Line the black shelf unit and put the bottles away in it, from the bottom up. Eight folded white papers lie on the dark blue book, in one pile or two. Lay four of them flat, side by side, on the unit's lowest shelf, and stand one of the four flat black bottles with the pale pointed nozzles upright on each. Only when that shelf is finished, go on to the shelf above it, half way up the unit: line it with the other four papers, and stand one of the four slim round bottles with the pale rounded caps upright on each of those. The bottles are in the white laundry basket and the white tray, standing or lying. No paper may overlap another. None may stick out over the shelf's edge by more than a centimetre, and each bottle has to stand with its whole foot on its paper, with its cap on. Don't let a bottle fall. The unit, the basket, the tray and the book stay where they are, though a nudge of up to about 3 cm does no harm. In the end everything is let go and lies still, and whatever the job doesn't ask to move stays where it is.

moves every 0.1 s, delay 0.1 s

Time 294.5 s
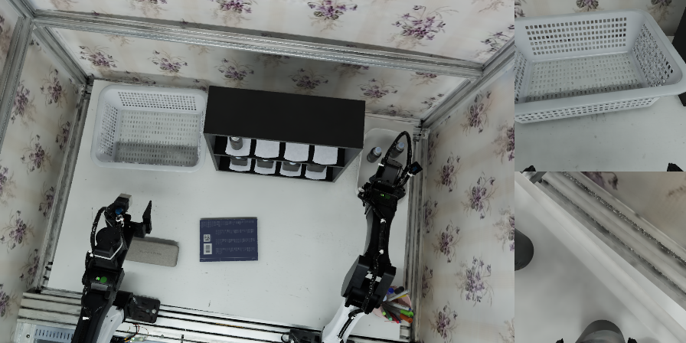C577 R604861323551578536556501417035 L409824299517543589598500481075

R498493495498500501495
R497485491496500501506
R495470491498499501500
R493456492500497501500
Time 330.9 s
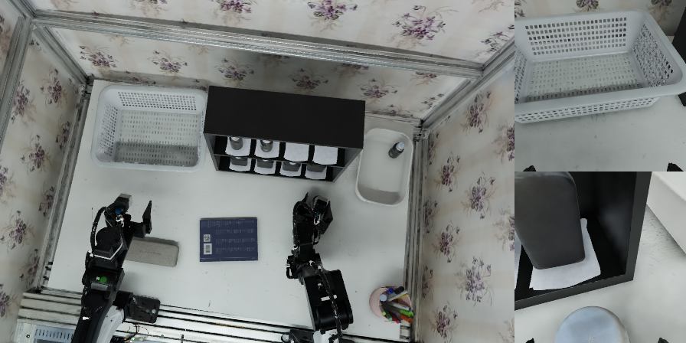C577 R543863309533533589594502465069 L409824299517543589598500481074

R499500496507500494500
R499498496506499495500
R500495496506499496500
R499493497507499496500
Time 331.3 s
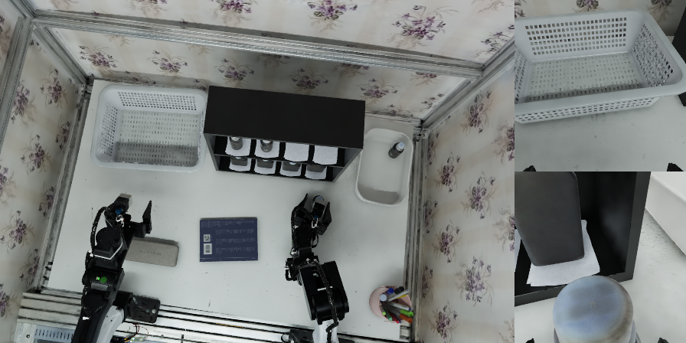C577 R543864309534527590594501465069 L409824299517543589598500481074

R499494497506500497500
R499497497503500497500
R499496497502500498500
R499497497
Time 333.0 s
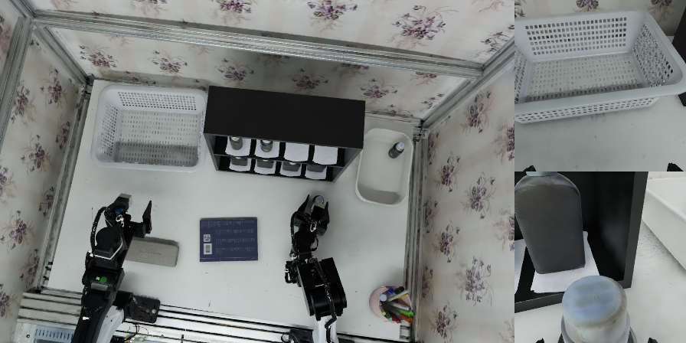C577 R543863308534521592594500465056 L409824299517543589598500481074

R500500500500500500491
R500500500500500500491
R500500500500500500491
R500500500500500500491
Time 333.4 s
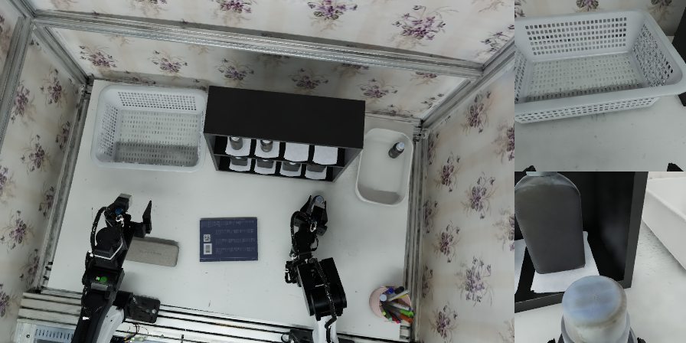C577 R543863308534521592594500465043 L409824299517543589598500481074

R500500500500500500491
R500500500500500500491
R500500500500500500491
R500500500500500500495
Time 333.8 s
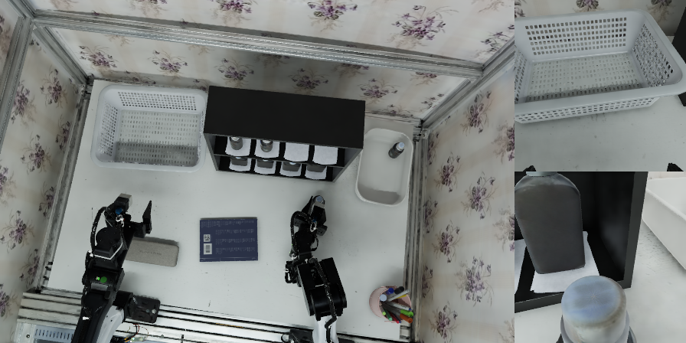C577 R543863308534521592594500465035 L409824299517543589598500481074

R500500500500500500495
R500492499499500500495
R500484499497500499506
R497472499497498499500
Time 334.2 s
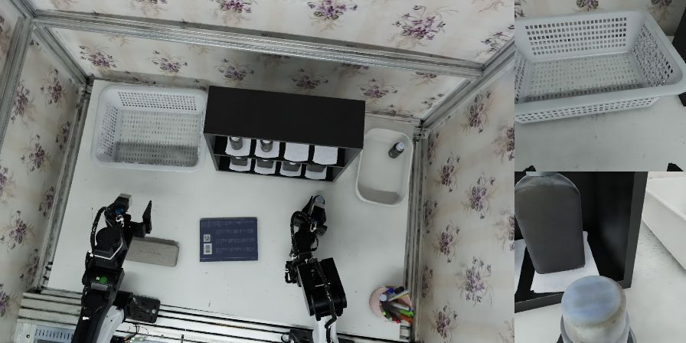C577 R543863308534522591594500465035 L409824299517543589598500481074

R493461501499496500500
R488457504500495500500
R484460506500494500500
R481463507499493500500
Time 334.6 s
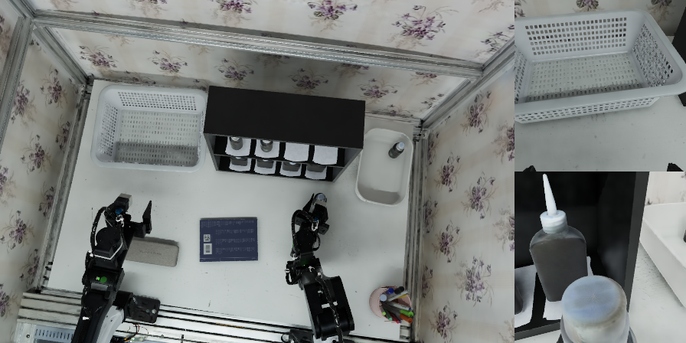C577 R542850308533520592594500466035 L409824299517543589598500481074

R480460508499492500500
R479457506499492500500
R478455506499492500500
R478455505498492500500
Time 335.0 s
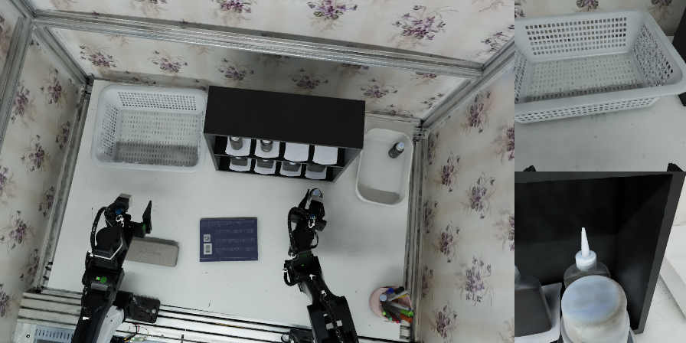C577 R537838309528519594596500471035 L409824299517543589598500481074

R478457504498492500500
R478457503498492499500
R478456502498492499500
R478455502498492500500
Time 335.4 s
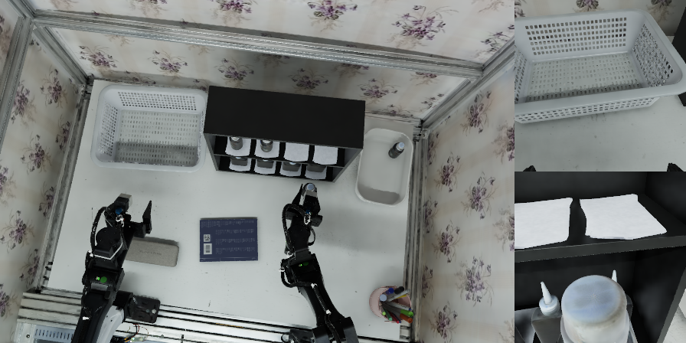C577 R531825311522519596597500477035 L409824299517543589598500481074

R478453501498492500500
R479456501498492500500
R480459500498492500500
R482465501498492500500
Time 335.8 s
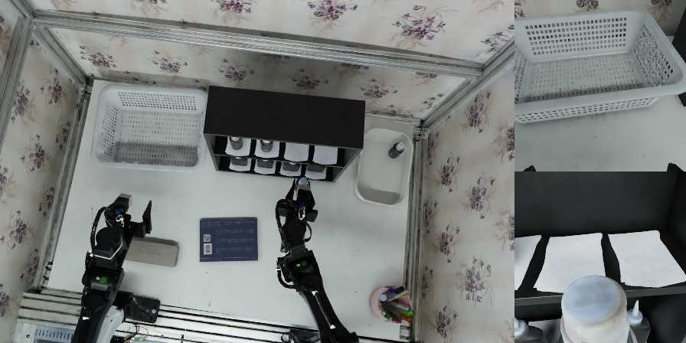C577 R524813312516519597599500483035 L409824299517543589598500481074

R483468502498492500500
R488475504499494500500
R493482505500495500500
R497489506500497500500
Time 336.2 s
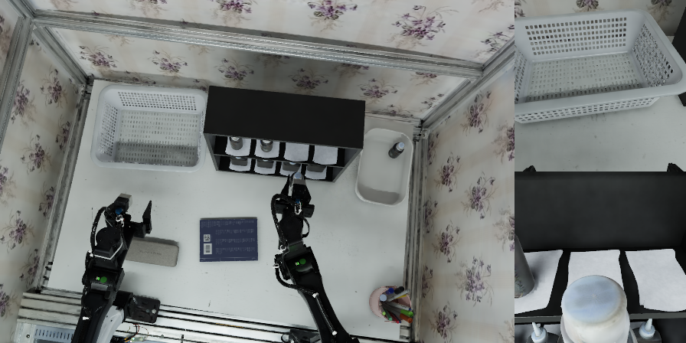C577 R520806314512521597599499488035 L409824299517543589598500481074

R499493508
R500493511
R499493509
R500492506
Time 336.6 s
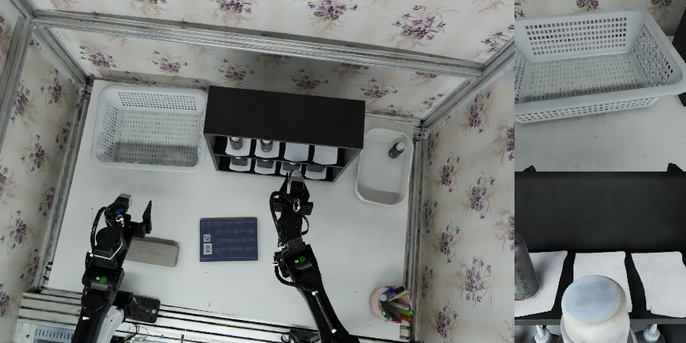C577 R519806315510522597599498490035 L409824299517543589598500481074

R500489504
R499489504
R500488503
R500489503
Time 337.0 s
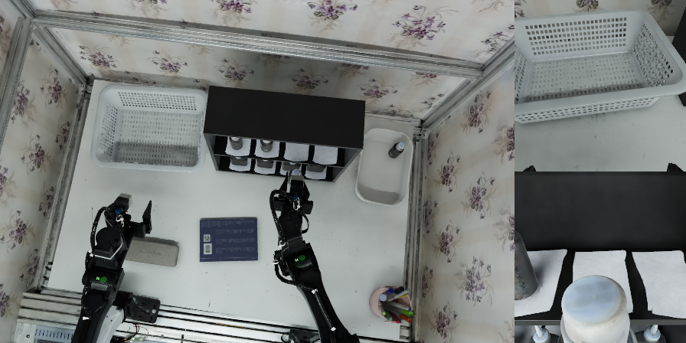C577 R519807316510523597599498490035 L409824299517543589598500481074

R500490503
R499495501
R499498500
hold
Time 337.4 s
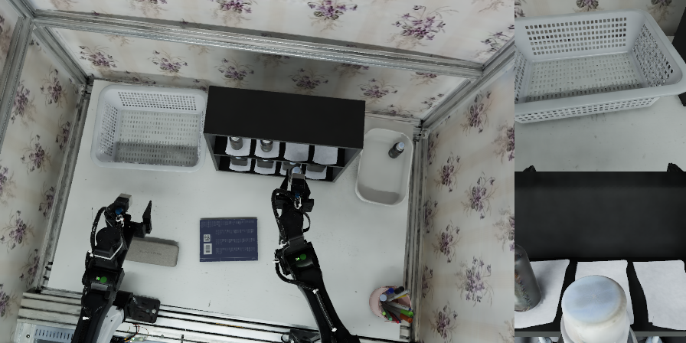C577 R519804317509521597600500491035 L409824299517543589598500481074

hold
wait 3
R501498506
R501497512501499501500
R502498522
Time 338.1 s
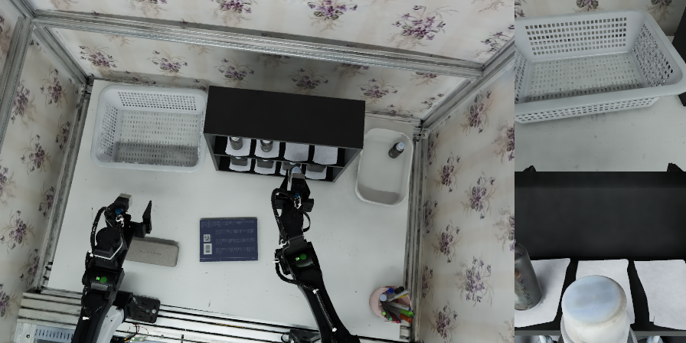C577 R519804317509521597600500491035 L409824299517543589598500481074

R503502529
R502504532
R502503530500500500500
R501501522
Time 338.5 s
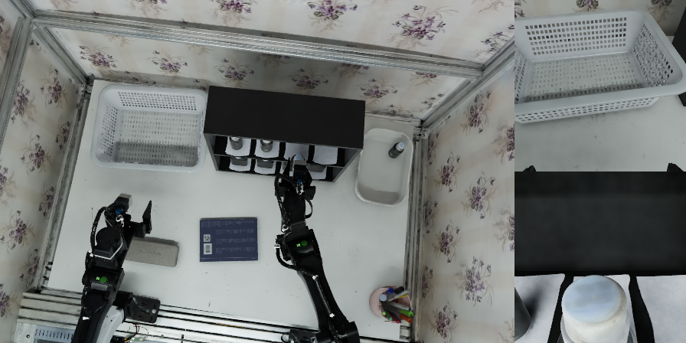C577 R521804326509522597600500491035 L409824299517543589598500481074

R500499518
R501500515
R501502515
R501504513
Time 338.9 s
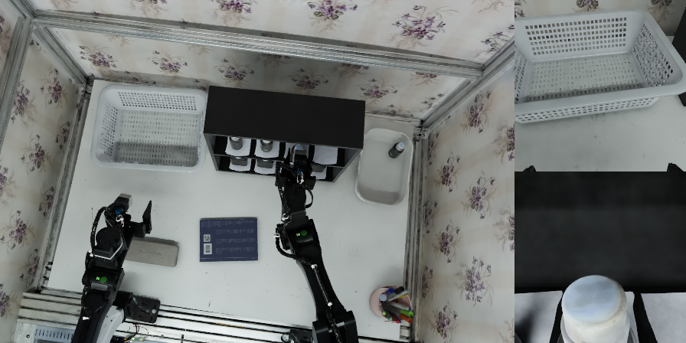C577 R521804332509521597600500491035 L409824299517543589598500481074

R500505511
R500506510
R500507510
R501508510
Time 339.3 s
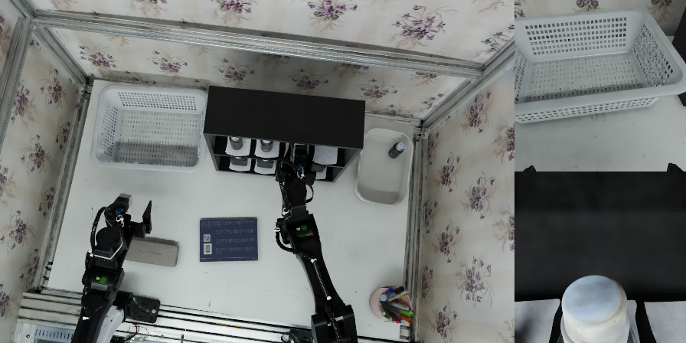C577 R521804335509521597600500491035 L409824299517543589598500481074

R500506508
R500503505
R500500503
R500500503
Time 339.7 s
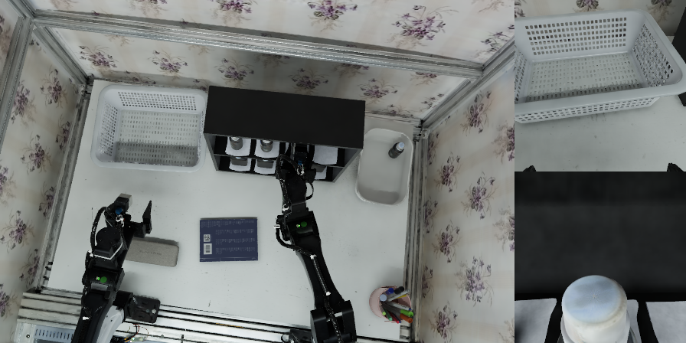C577 R521806337509522597600500491035 L409824299517543589598500481074

R500500503
R500500503
R500500502
R499499502
R499498501
R500498501
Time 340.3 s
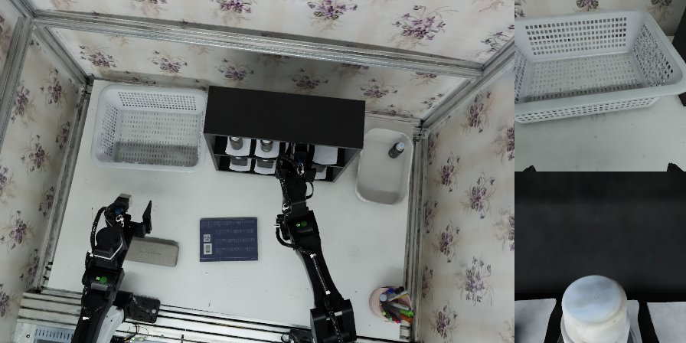C577 R521807337509522597600500491035 L409824299517543589598500481074

hold
hold
hold
hold
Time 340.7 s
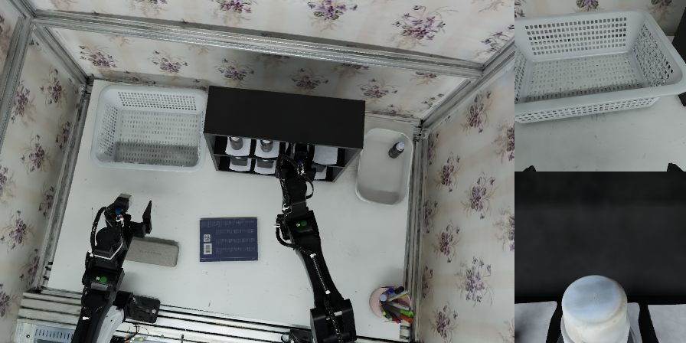C577 R521806338509521597600500491035 L409824299517543589598500481074

hold
R500505500
R500510499
R500508499
R500507499
R500509498
R500509498
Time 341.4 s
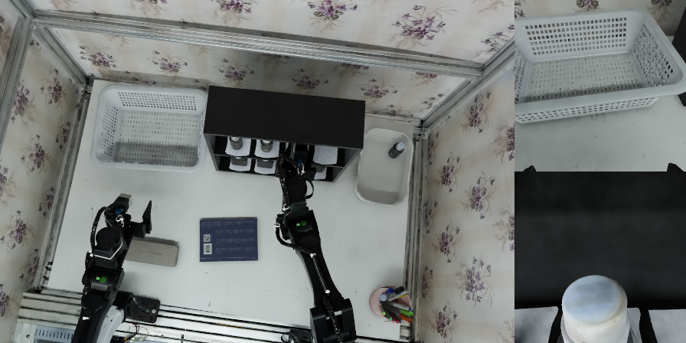C577 R521805338509519598600501491035 L409824299517543589598500481074

R500509498498500499532
R500509498498500499532
R500510498498500499519
R500511498
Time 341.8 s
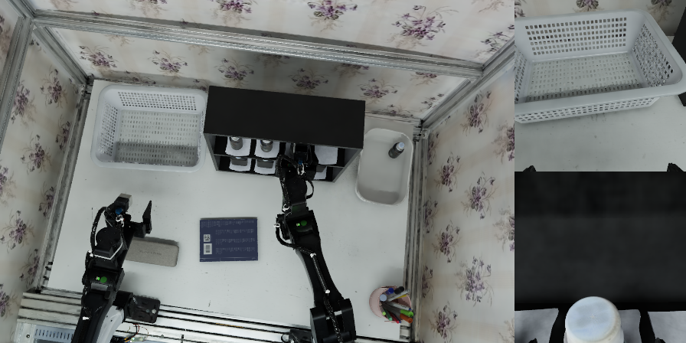C577 R521805338508519598600501491066 L409824299517543589598500481074

R500511498
R500508499
R501505499
R501503500
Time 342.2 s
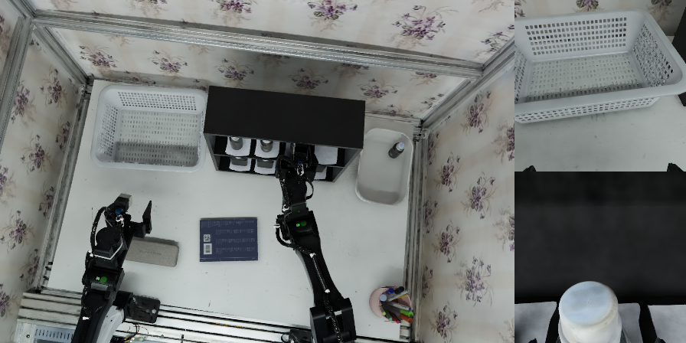C577 R521807338509520598600500491066 L409824299517543589598500481074

R499498492
R497491485501500500500
R496490478
R495481472
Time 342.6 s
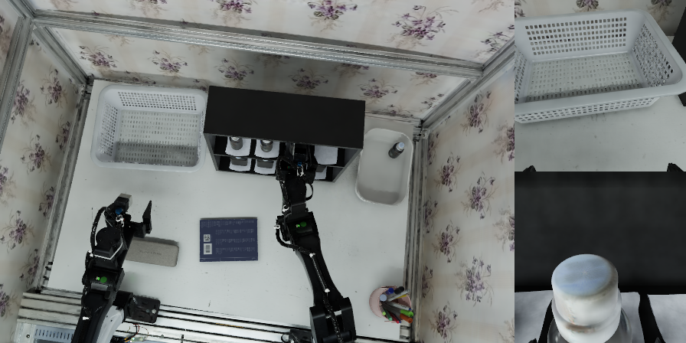C577 R522811336509523597600499491066 L409824299517543589598500481074

R494473466504501501500
R495473462504501501500
R508484464500502501500
R520496467496503502500
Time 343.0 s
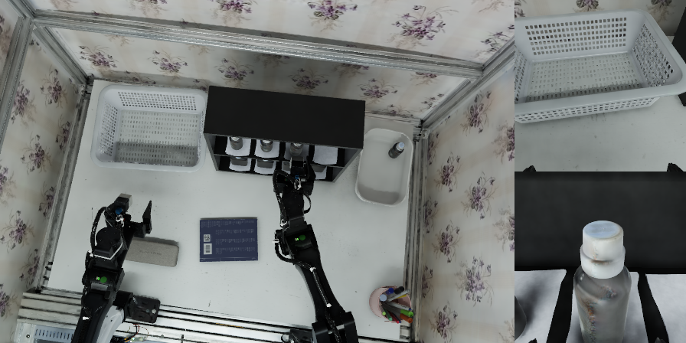C577 R520808327507522597600499493066 L409824299517543589598500481074

R530505474494504502500
R536510478494504503500
R537512481494504503500
R534511482495503504500
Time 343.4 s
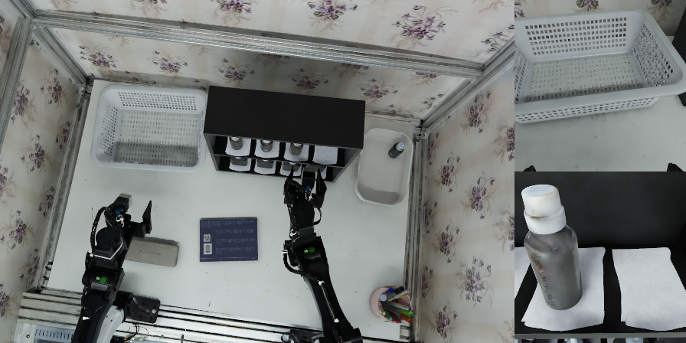C577 R529812320512528595599497488066 L409824299517543589598500481074

R531508483497502504500
R530507483498501504500
R530505484498501504500
R530504485499501504500
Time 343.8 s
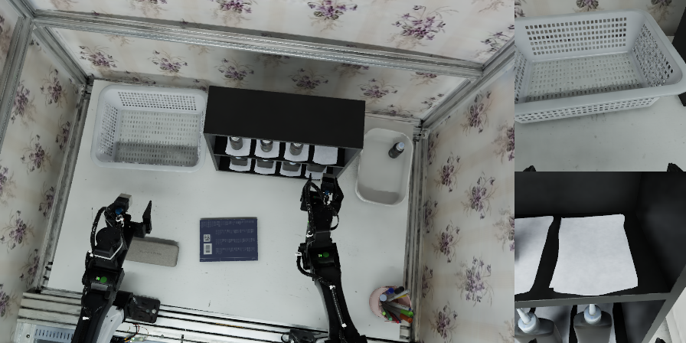C577 R542819316516534592599498483066 L409824299517543589598500481074

R529502487500501503495
R529504488500501503495
R529505491500501502494
R530505494501501502500
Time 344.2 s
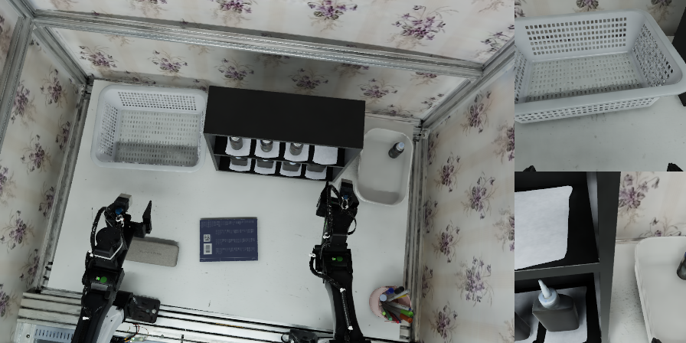C577 R554825312520540590598500479061 L409824299517543589598500481074

R531505498501501501500
R532508503500501501500
R531509510500502501495
R531507515500503501495
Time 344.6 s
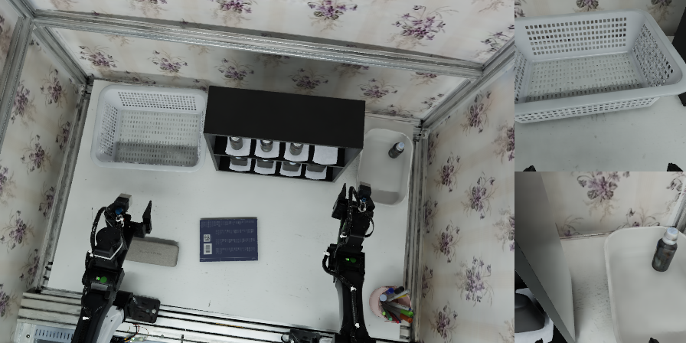C577 R567829311523542588596501474058 L409824299517543589598500481074

R531502520501503500495
R532496523503504500500
R531498525503504500500
R530503525502505500500
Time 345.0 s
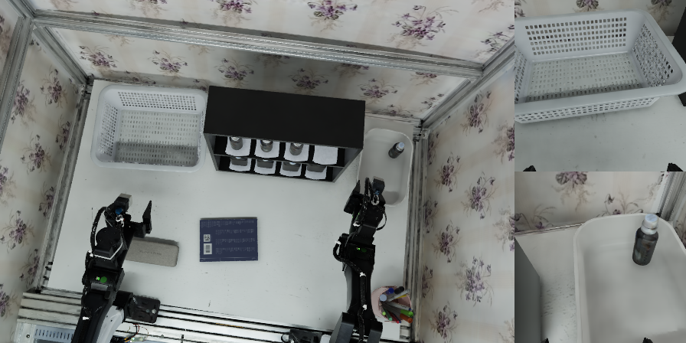C577 R577836315528546584595501468052 L409824299517543589598500481074

R530505526501505500495
R530505527501506500495
R531506528501507500500
R530507527501507500500
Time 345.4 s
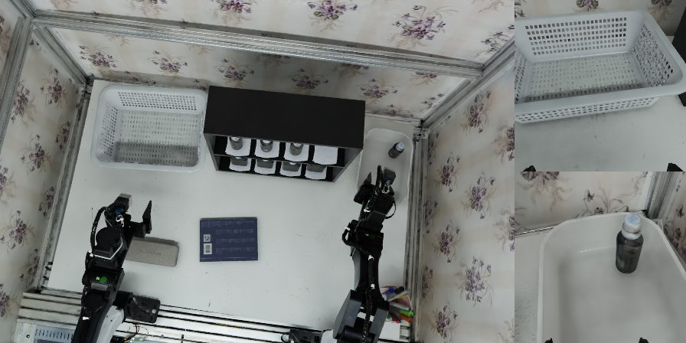C577 R587843323532549581593501463048 L409824299517543589598500481074

R529511526500507500500
R527511523500507500500
R520506518500506500500
R516504515501506501500
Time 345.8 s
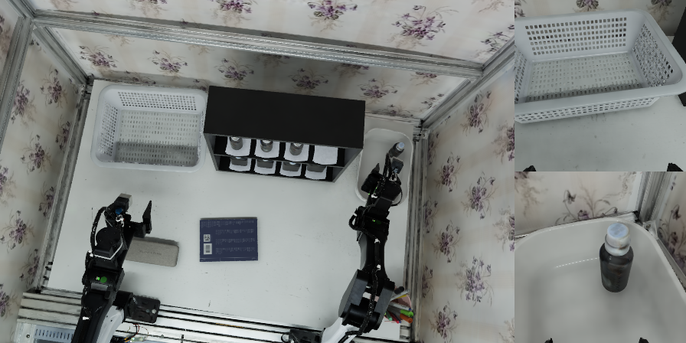C577 R595849331536550579591500459048 L409824299517543589598500481074

R515502513501506501500
R514503513501505501500
R513504511500505501500
R510503507500504501500
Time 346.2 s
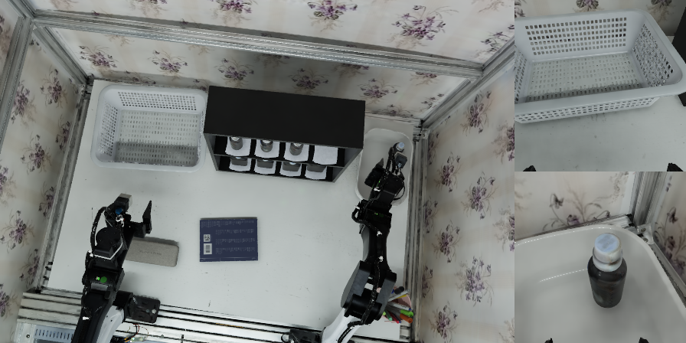C577 R598852335538550578590500456048 L409824299517543589598500481074

R509501506500504500500
R509501506501504500500
R509501507501504500500
R510501507501504500500
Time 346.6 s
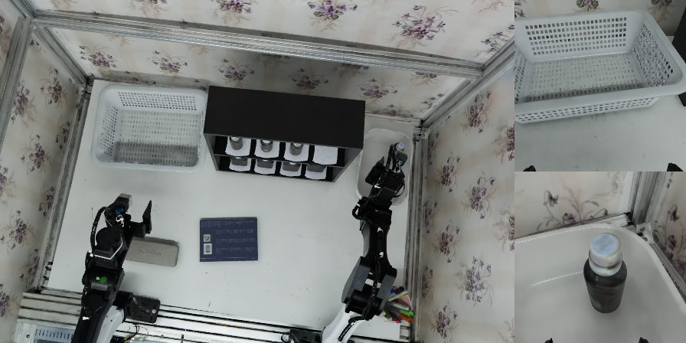C577 R599854337539551577589499455048 L409824299517543589598500481074

R509499507501504500500
R508496506502504500500
R507494505502504500500
R506494503502503501500
